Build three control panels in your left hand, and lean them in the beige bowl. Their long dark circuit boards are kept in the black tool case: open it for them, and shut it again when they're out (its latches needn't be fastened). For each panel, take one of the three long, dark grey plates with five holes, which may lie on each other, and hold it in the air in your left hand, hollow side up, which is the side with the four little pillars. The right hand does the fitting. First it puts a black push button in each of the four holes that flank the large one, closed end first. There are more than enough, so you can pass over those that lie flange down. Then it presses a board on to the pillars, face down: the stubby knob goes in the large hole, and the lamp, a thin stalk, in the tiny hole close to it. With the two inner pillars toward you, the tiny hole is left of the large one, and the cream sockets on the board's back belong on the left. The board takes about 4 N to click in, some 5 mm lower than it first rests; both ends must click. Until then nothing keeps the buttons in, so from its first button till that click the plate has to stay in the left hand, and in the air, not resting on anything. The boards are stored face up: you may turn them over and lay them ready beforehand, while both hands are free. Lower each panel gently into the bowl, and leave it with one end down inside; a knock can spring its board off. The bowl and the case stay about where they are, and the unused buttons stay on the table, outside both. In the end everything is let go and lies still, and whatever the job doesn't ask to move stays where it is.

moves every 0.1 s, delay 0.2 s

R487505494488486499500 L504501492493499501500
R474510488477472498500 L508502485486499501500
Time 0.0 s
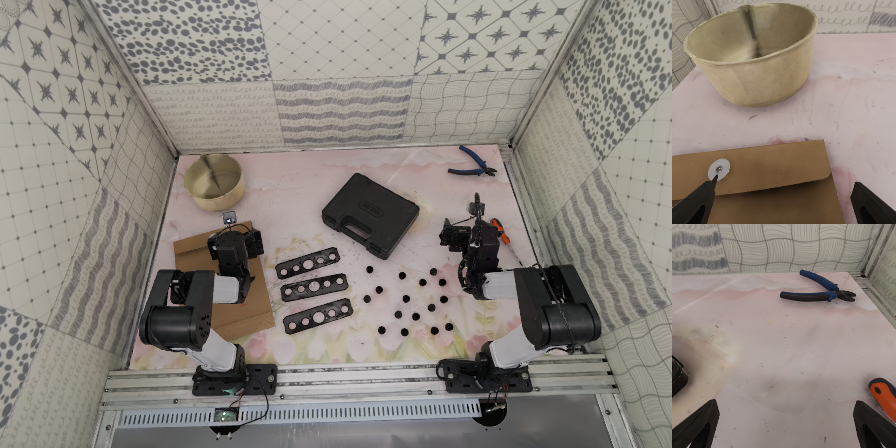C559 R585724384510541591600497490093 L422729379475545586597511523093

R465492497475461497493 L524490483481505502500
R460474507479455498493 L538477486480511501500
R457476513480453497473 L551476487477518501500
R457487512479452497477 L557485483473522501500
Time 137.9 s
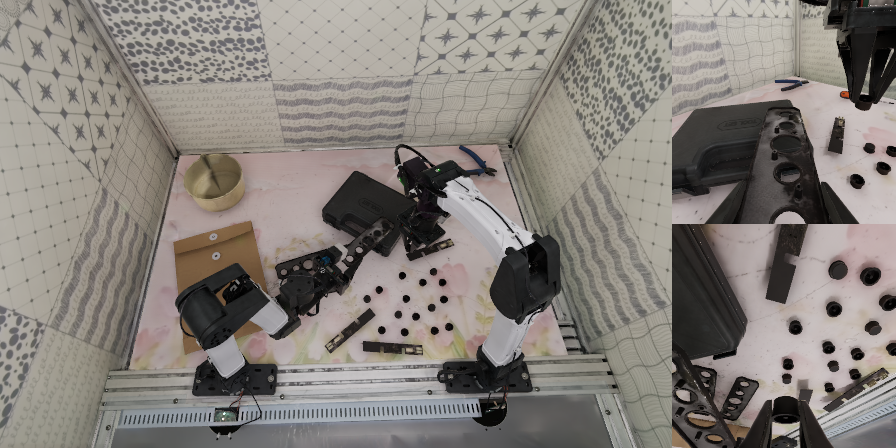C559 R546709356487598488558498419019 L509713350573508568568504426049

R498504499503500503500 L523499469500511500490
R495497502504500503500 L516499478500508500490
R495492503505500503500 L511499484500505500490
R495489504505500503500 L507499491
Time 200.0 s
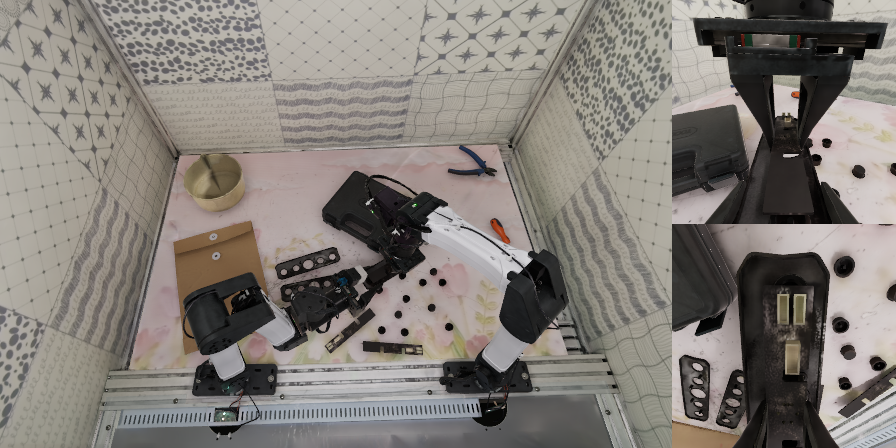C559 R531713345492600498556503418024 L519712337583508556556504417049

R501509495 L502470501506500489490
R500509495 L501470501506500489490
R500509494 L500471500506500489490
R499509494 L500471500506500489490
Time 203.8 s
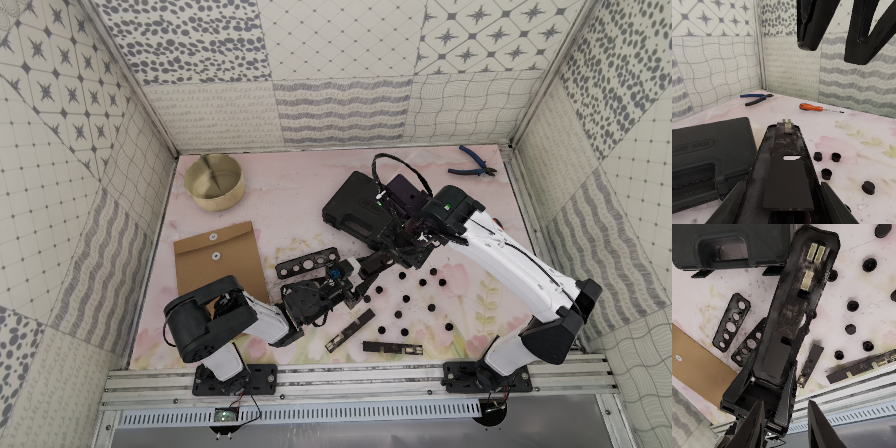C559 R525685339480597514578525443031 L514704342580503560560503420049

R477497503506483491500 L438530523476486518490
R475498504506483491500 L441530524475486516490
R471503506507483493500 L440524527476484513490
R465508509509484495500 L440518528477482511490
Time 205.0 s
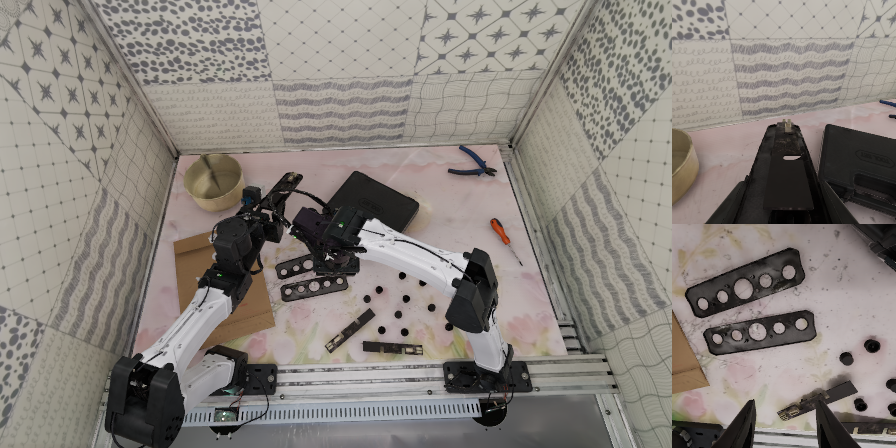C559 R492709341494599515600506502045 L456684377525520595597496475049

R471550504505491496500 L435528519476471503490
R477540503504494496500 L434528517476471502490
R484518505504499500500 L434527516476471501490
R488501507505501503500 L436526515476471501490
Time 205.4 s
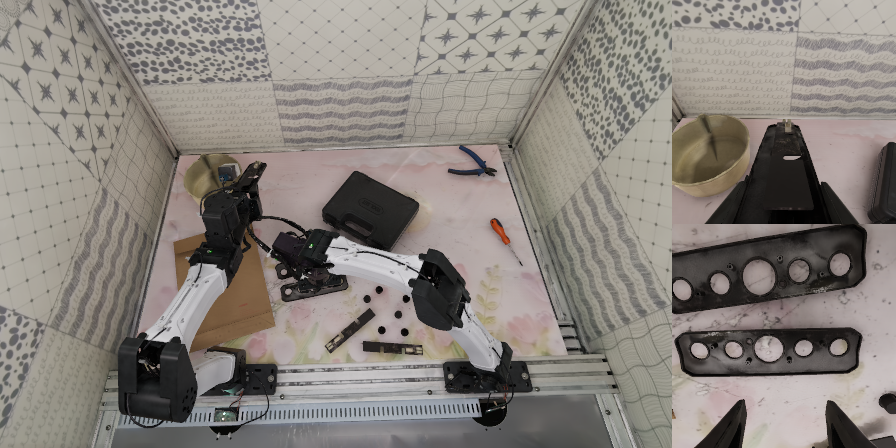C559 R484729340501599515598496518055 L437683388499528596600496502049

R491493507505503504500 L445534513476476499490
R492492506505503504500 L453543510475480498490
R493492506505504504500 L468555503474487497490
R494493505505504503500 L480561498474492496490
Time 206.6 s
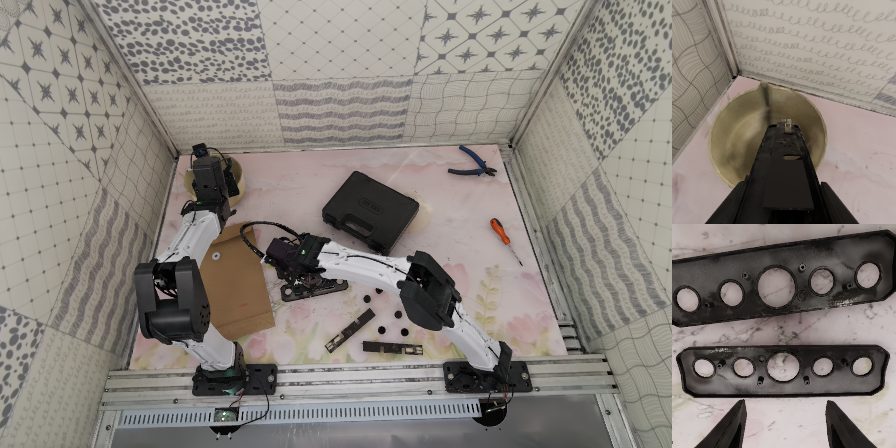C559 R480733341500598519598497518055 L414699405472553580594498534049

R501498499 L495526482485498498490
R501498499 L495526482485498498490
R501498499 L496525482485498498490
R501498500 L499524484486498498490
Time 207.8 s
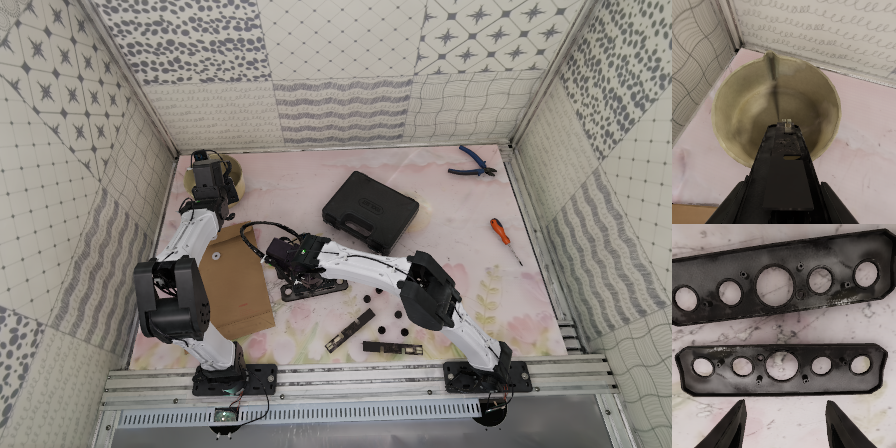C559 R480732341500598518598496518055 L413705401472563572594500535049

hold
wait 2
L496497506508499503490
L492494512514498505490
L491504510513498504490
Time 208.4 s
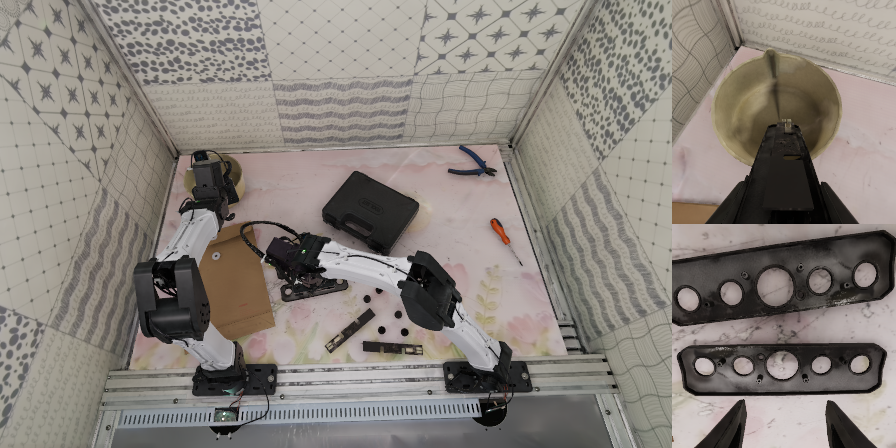C559 R480732341500598519598496518055 L413705401472563572593500536049

L492510508510498504490
L494514505506499503490
L496517502503500502490
L497512502
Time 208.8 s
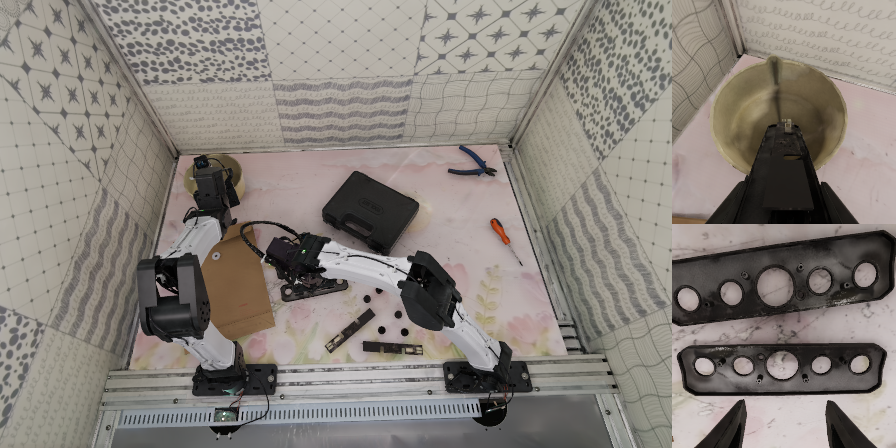C559 R480732341500598519598496518055 L411709402470557576593499537049

L497508501501500502490
L497503502
L497502501
L497502500
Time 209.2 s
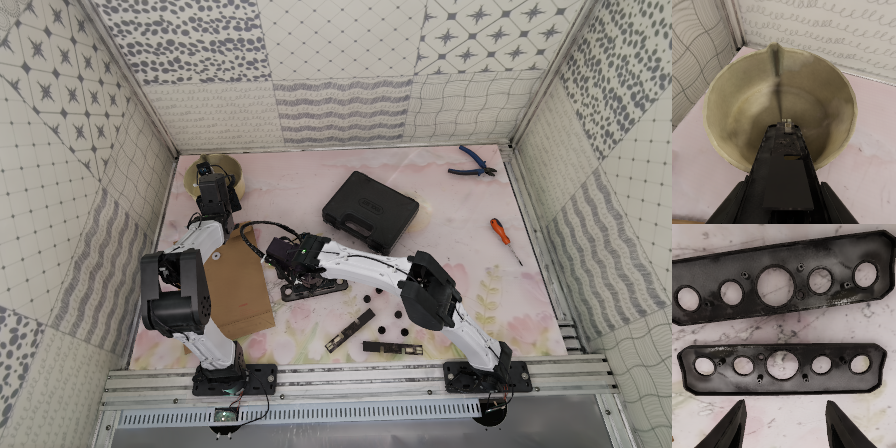C559 R480732341500598518598497518055 L411714402469557576593499538049

L497503500
L497503500
L497503500
L497503500500500502516
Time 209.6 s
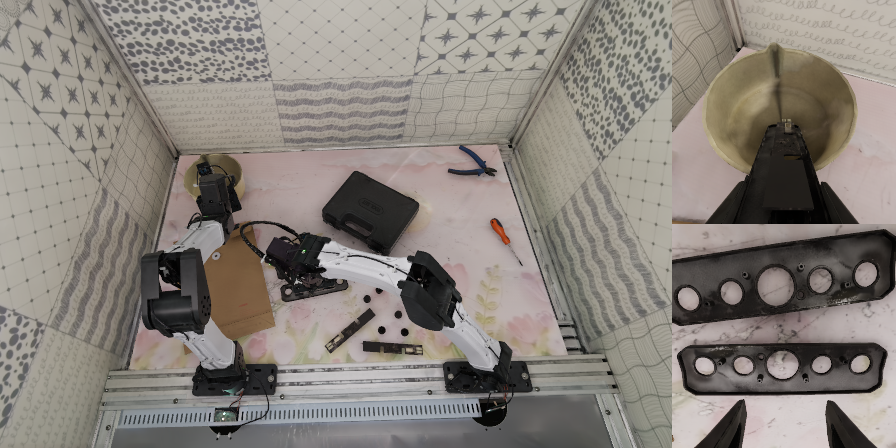C559 R480732341500598518598497518055 L411714402469557577593499538049

L497503500500500502516
L498502500500500501514
L499503499
L500502499
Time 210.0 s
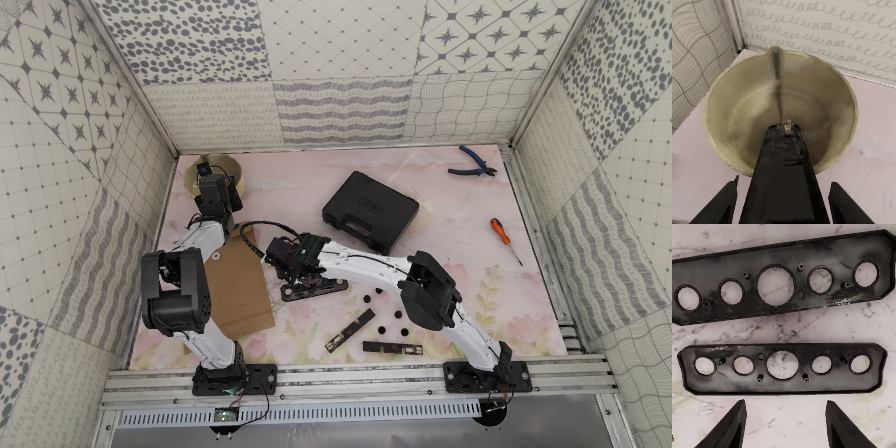C559 R480732341500598518598497518055 L411714402469556577593500538063

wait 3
L501500494498500500500
L502499489497500500500
L505492481495500500500
L508483475495499500500
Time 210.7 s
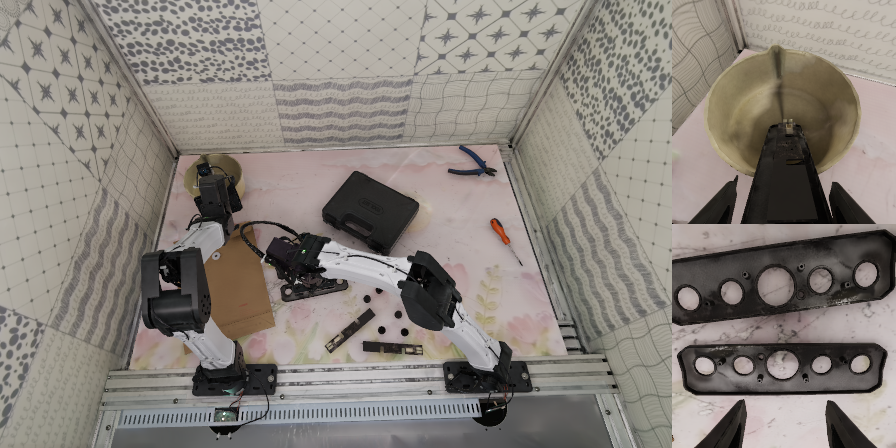C559 R480732341500598518598497518055 L410715402469556577593501538064

L510466473
L510458473
L512460478502500499500
L511463484504501499500
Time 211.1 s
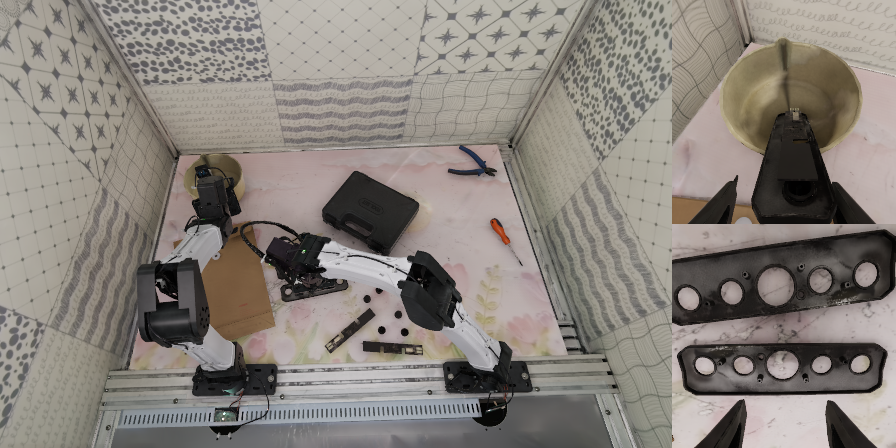C559 R480732341500598518598497518055 L412709395467558574592503538064

L508473491503500498500
L506482495
L504488497
L504487499
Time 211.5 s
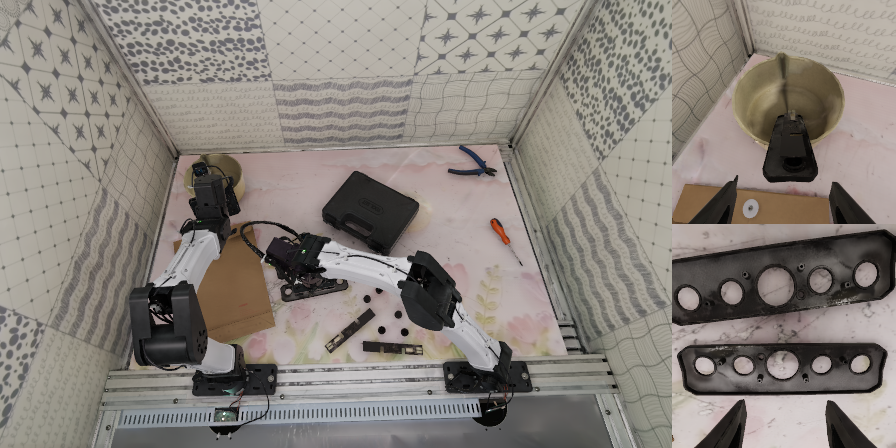C559 R480732341500598518598497518055 L413703391468557576593503538064

L504485500503500499500
L504485500503500499500
L503485501504500499500
L502487501503500499500
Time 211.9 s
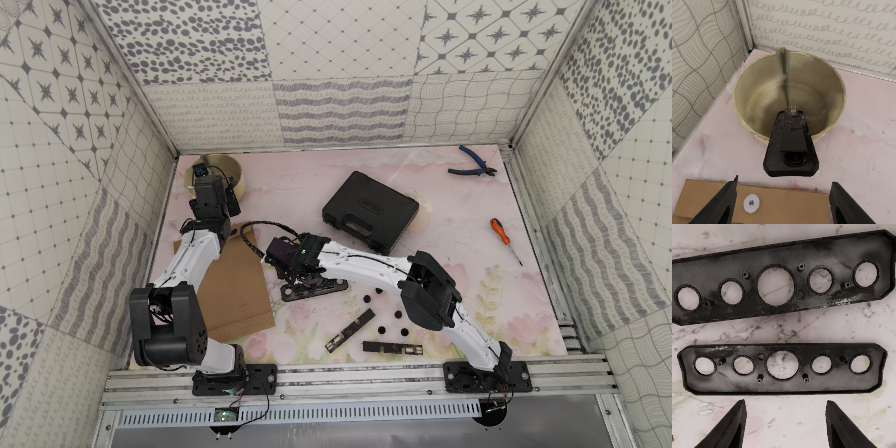C559 R480732341500598518598497518055 L414703391468558575593503538064

L501493500
hold
L501502499
L500502500
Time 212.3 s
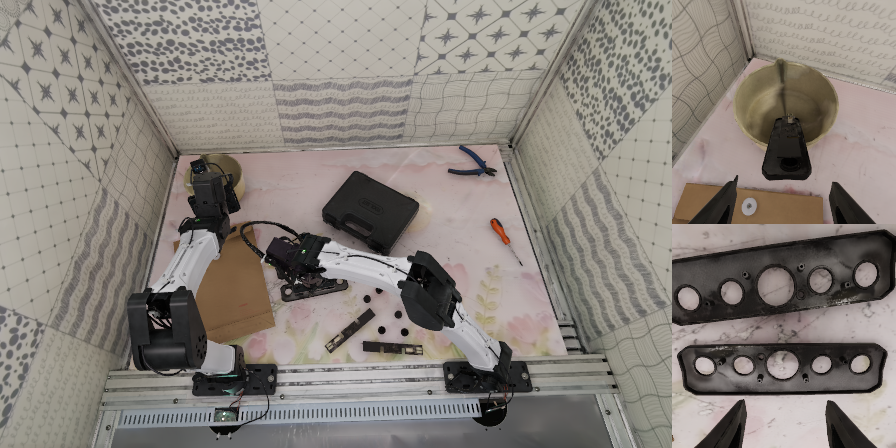C559 R480732341500598518598497518055 L414699391468556577593501538064

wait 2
R495510501502499503500
R490520503503498506500
R495527502502498503500
R499528500500499499500
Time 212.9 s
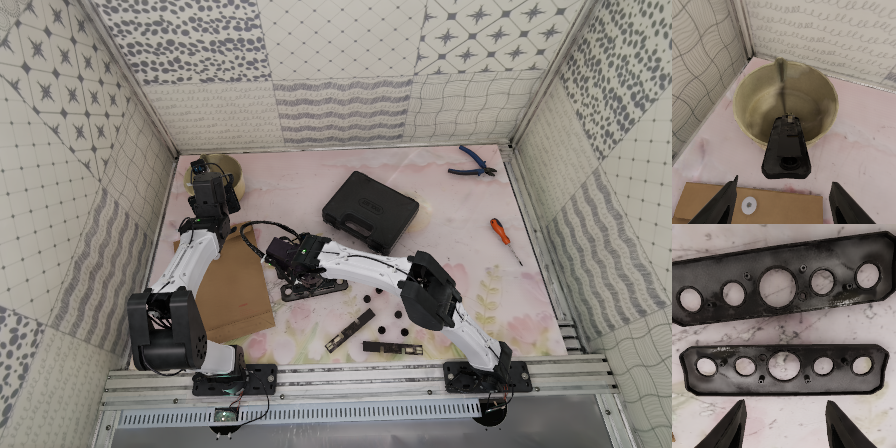C559 R480733341499598519598498518055 L414699391468556576593501538064

R499519500
R501516499
R502516499499500497500
R503517498499500497500
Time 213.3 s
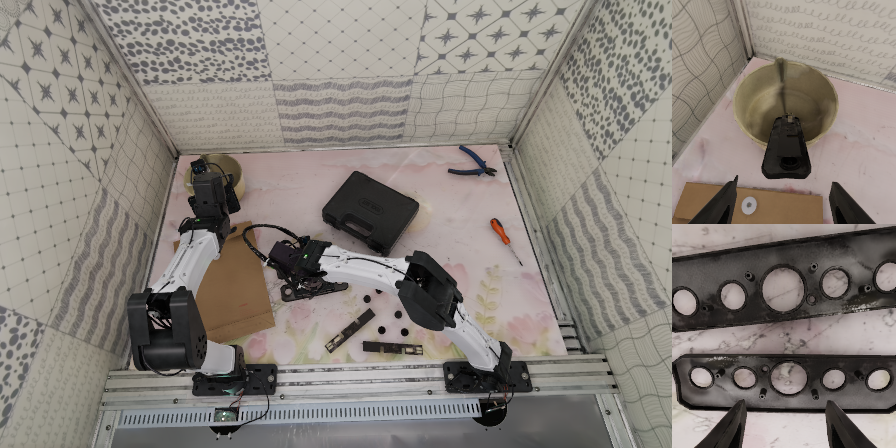C559 R479736342496598520598500519055 L414699391468556576593501538064

R503517498499500497500
R503517498499500497500
R504516498498500497500
R504514498498500497500
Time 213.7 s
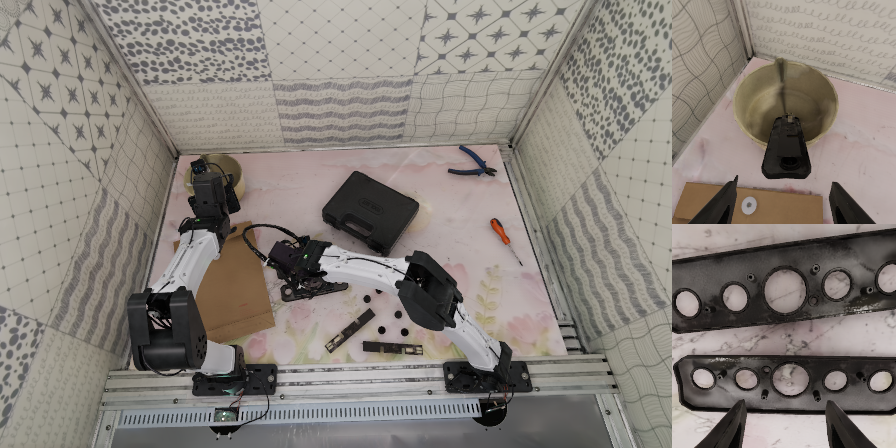C559 R479737342496598520598500519055 L414699391468556576593501538064

R503511499
R501505499
hold
hold
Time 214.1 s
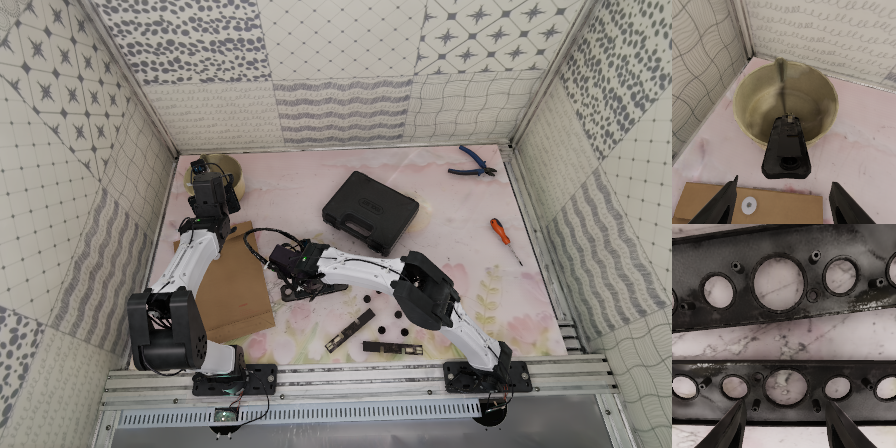C559 R479741341499598519598497519055 L414699391468556576593501538064

hold
R500500500
R500502500500500499500
R500503500
R500503500
R500501501500500500495
R500499501501500500495
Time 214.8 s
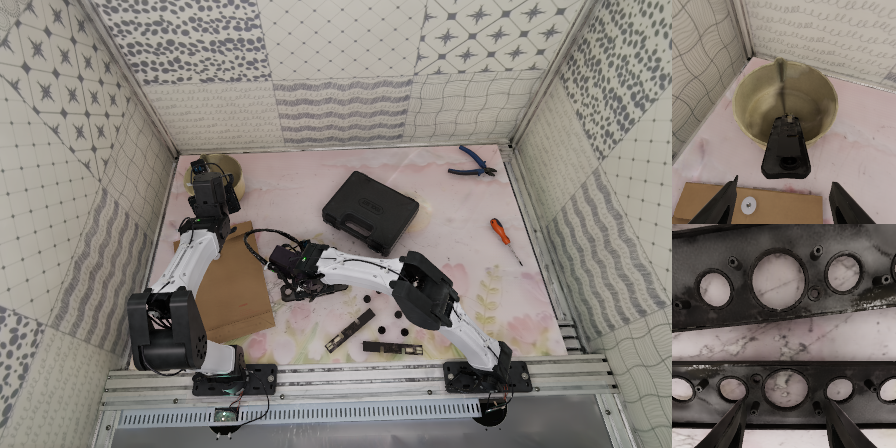C559 R480741341499598518598497519055 L414699391468556576593501538064

R500499501501500500492
R500499501501500500492
R500499501501500500492
R500499501501500500492
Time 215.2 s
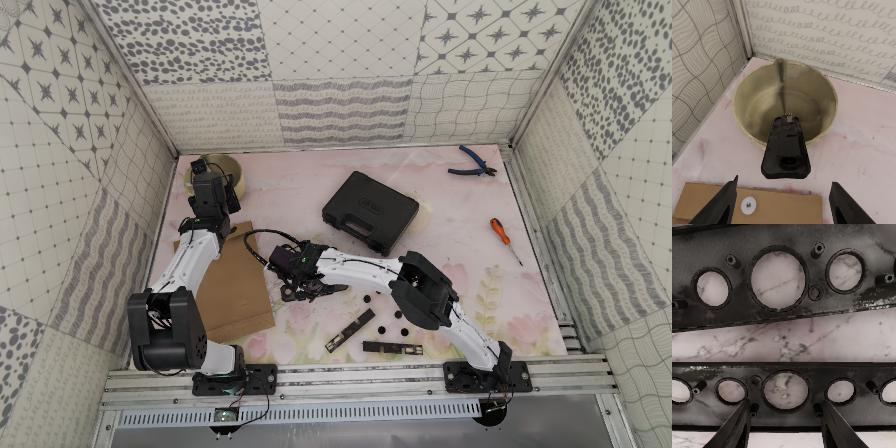C559 R480742341499598518598497519047 L414699391468556576593501538064

R500499501501500500495
R500499501501500500495
R500499501501500500506
hold
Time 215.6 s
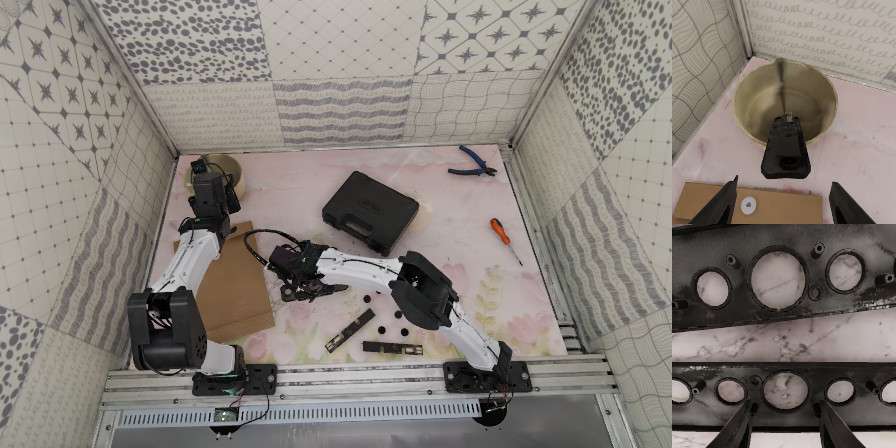C559 R480742341499598518598497519046 L414699391468556576593501538064

hold
hold
R501492499
R502484498500500502500
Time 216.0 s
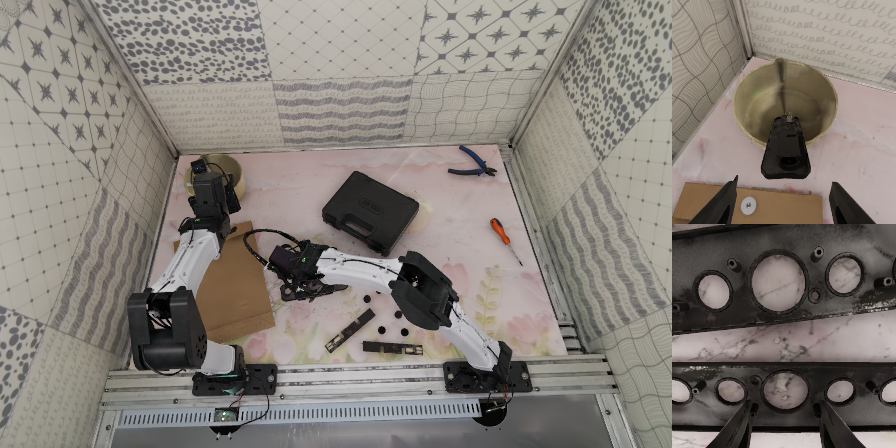C559 R479742341499598519598497519046 L414699391468556576593501538064

R502471498501498504500 L515500499501504500500
R502459498501497506500 L530499498502509501500
R515448498501492506500 L551499494502516501500
R527443499500488505500 L564495489503520501500
R543448499499485503500 L569489484505522501500
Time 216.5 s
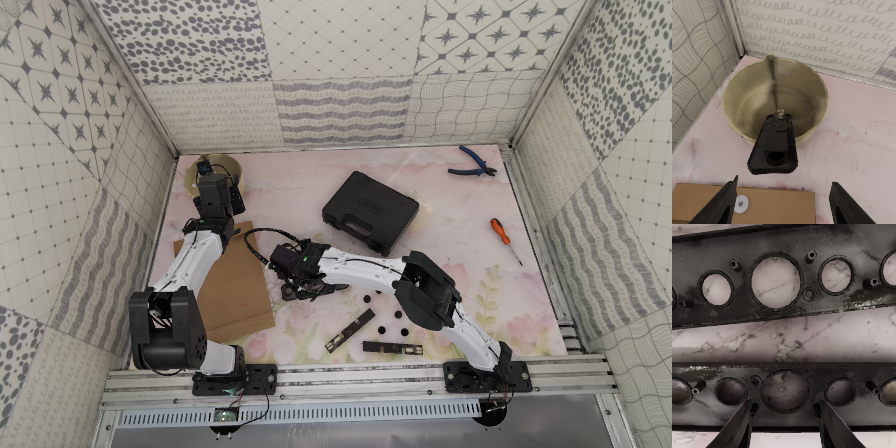C559 R480736341497598520598498522046 L422702391474557578595501531064

R550454501498483502500 L570487481506523501500
R555463501498482502500 L567490476506523501500
R554468499498481504500 L565493473506523501500
R555473497498480506500 L563494468505523500500
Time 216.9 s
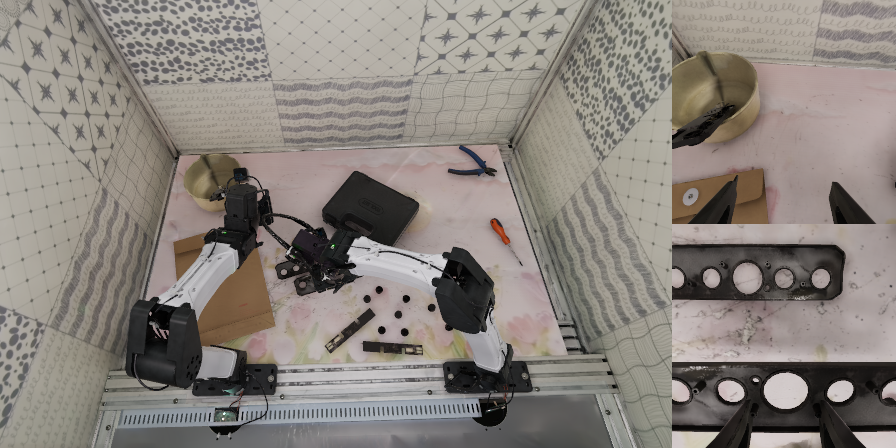C559 R496723342494598520594499534046 L445701385495555584600501506064

R553476497499479507500 L562493465506523500500
R553478498499479508500 L560493461506523500511
R553480499500480509500 L558494458506524500511
R544483500500487508500 L554495454506524499506
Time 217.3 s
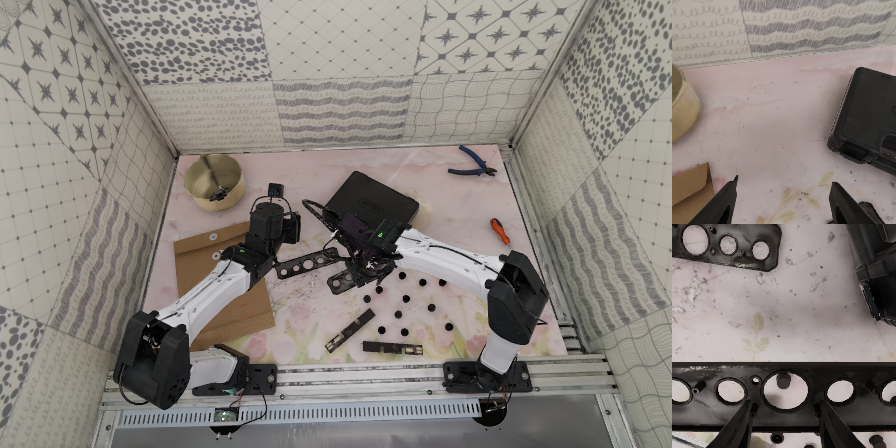C559 R515718342491598516589501546046 L464702376514553584598502483066

R534485501501493508500 L551495452506524499500
R514488499500495506500 L547497448506525498500
R503492496499495505500 L545497446506525498500
R496493495499496505500 L541496443507526497500
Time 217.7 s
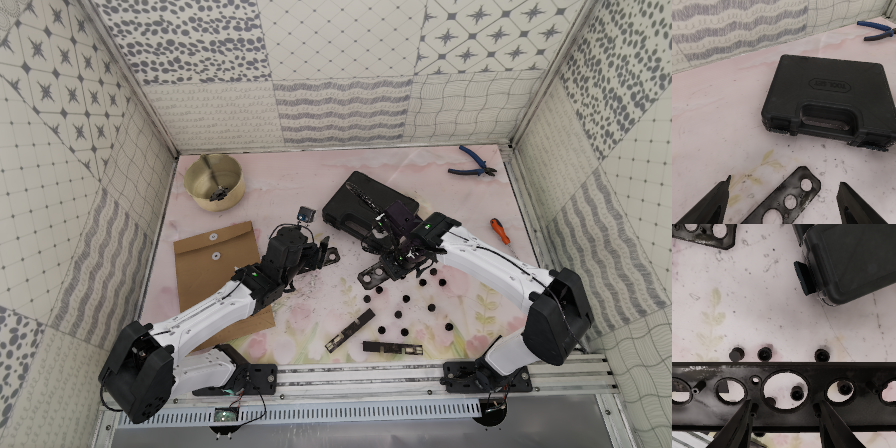C559 R532714345486598516585504552046 L483703361537550579590503456074

R496494495499497505500 L540493441507526496500
R496494495499498504500 L544473443514526486500
R496494495499498504500 L549455446520526476500
R496493496500499504500 L544456465528520464500
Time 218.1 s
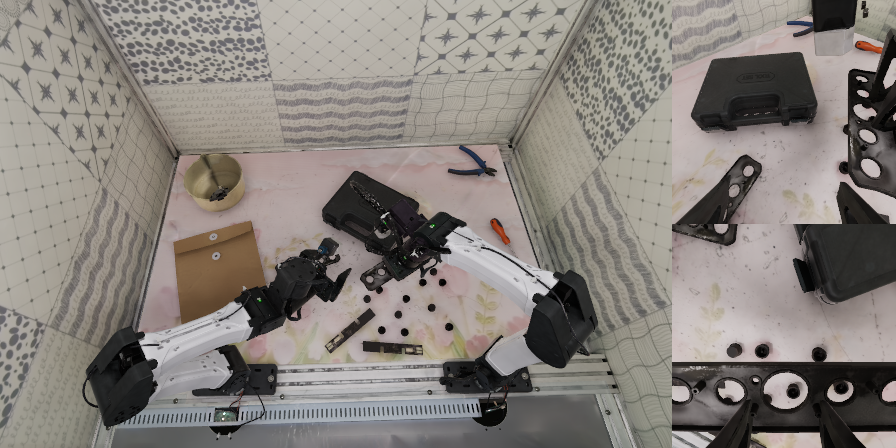C559 R532714344485598515583505555046 L497704342559545567574504433074

R498494498500499503500 L536461484532514456500
R499497499 L517502497522507472500
L503534499513504487500
L496519498510502490500
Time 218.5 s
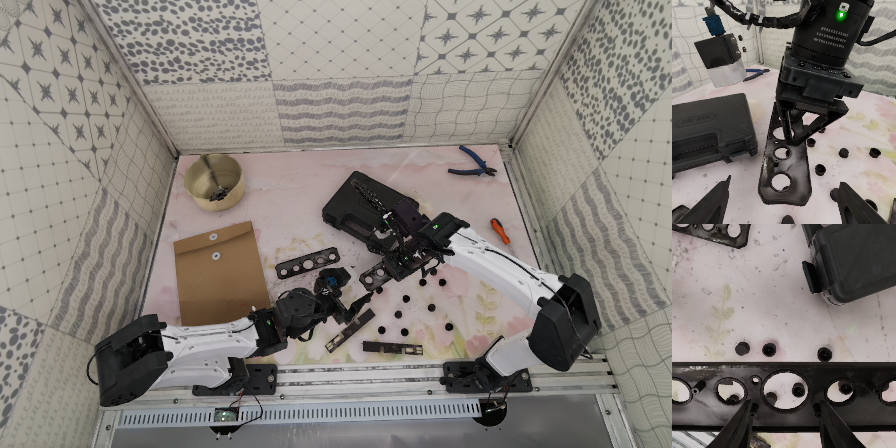C559 R531712344481597515582508556046 L511704330579520558558503419074

L496490500508501489500
L504459503510501484500
L504463503508500487500
L502478502505500493500
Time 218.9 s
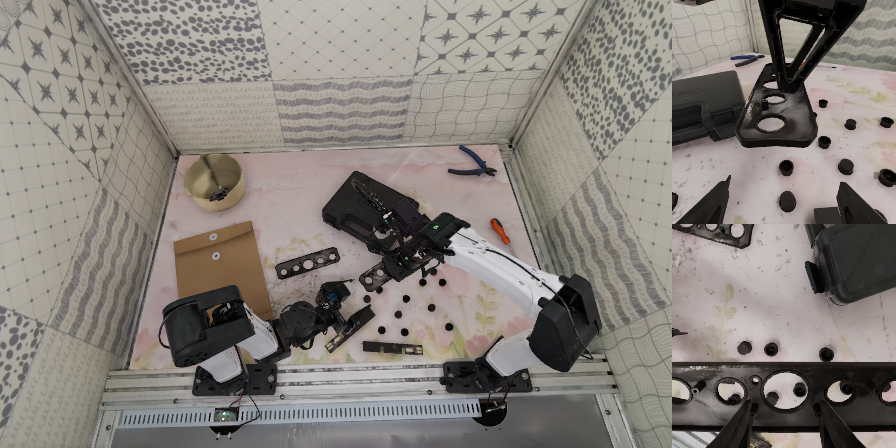C559 R531712343480597515582508556046 L510718329581518556556506418074

L501486501503500496500
L501489501502500497500
L501493501
L501498501
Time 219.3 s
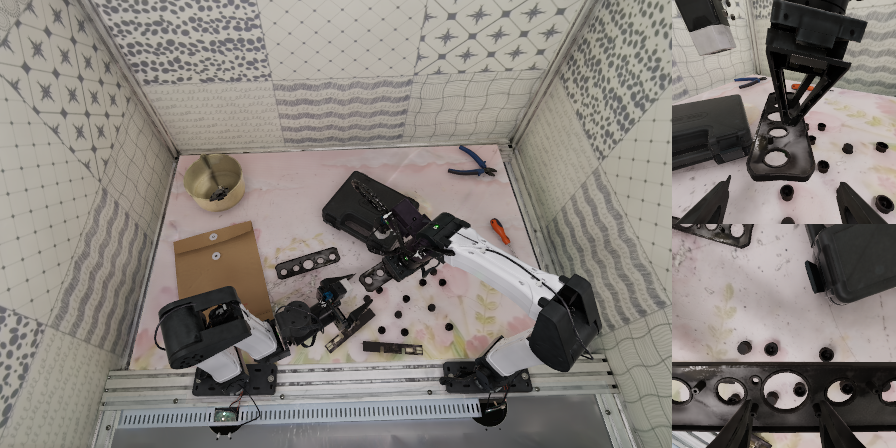C559 R531712343480597515582508556046 L510712330582509557557505418074

hold
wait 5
L510501507500501500500
L520501513500502499500
L526503518500501500492
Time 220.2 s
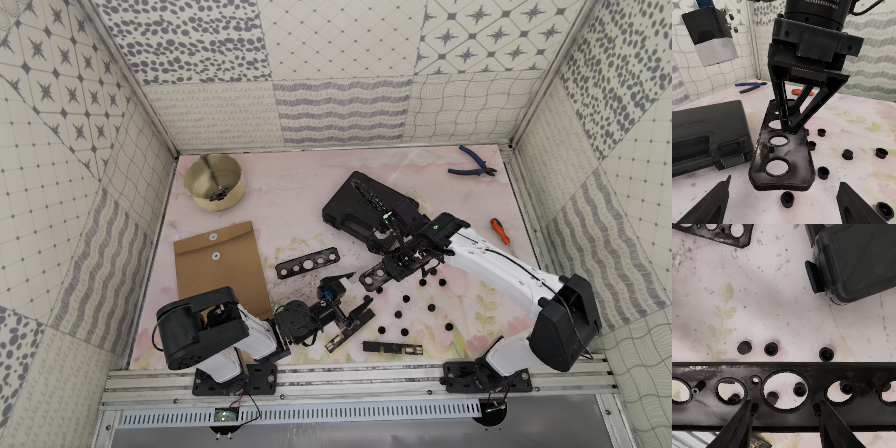C559 R531712343480597515582508556046 L511711330582507557557505418074

L526505517500501500492
L516504509500501500495
L507504504
L500504499
